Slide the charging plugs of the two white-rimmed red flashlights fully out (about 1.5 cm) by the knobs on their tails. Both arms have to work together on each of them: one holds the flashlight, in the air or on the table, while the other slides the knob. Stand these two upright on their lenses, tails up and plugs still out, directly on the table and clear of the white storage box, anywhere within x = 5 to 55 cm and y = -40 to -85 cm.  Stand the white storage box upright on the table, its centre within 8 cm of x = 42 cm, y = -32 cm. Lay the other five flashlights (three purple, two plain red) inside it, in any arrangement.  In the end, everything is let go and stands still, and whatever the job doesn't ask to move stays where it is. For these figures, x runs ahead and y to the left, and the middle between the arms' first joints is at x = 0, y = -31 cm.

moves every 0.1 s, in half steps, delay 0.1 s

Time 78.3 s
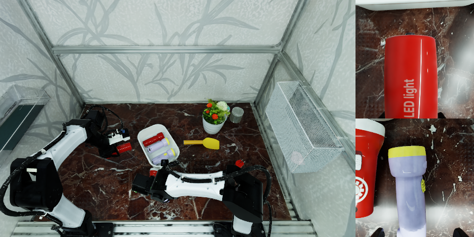C550 R486703320502593537600498500059 L427693359532594512544497410040

L566494551504492502490
L573494547504494500490
L575494543504492500490
L574494541505492501490
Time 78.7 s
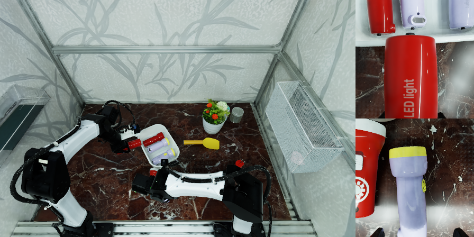C550 R486702320502593537600498500059 L439693366531594512544497410040

L578496539505492501490
L580496535506492499490
L576496533506490499490
R495514503500496500500 L580498528506490499490
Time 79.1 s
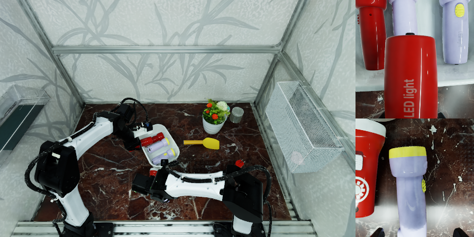C550 R486702320502593537600498500059 L451694369530595511544497410040

R493528507500492500500 L585498528508492498490
R490540511500490500500 L584498526508492498490
R493560516499490498500 L576518521507492496490
R497576518500490496500 L570534518507492496490
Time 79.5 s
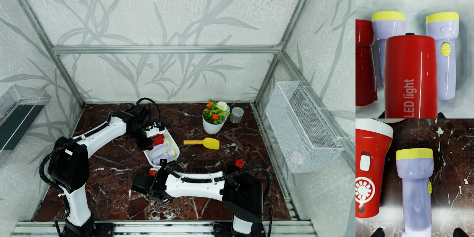C550 R484703320499593538600500503059 L466696370530595512544497410040

R500578519499492494500 L557542517507492496490
R501574521497496495500 L534554514508492498490
R501566521 L513566513508492498490
R503558517 L498564513506494499490
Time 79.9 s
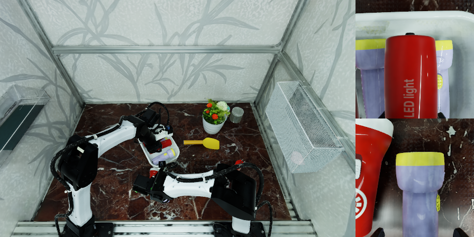C550 R483711323499592538600499506059 L474703370531594512545497411040

R507554512 L498558515506496499490
R508542505496498498494 L500538519508496498490
R508534502496498498494 L496534512506496499490
R512532500495498496491 L496524509
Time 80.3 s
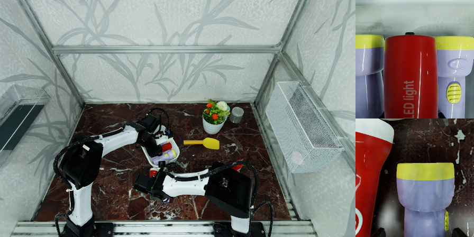C550 R482715325498592539600500506056 L474710370532594514546498411040

R512530500495498496494 L497520507
R513530499494500494500 L497512507
R513530499494500494500 L498508508
R513526499497500495500 L497508507
